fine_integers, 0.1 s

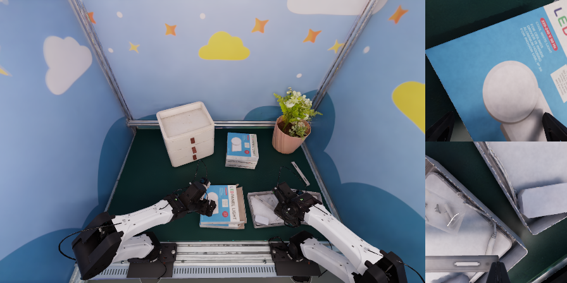R 136 -285 68, 19 -17 -97, -65 -76 1, 2. L 194 79 74, 38 -45 -81, -45 -85 27, 92. Camera -127 59 897, 65 -1 -76, 0 -100 1
13637,-28457,6839,28355,-10459,3604,162,19383,7942,7431,26134,-5402,6789,9175

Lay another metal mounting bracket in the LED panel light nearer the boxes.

13565,-28373,5420,28377,-10485,3611,0,18162,9749,5399,26966,-5643,6050,9280
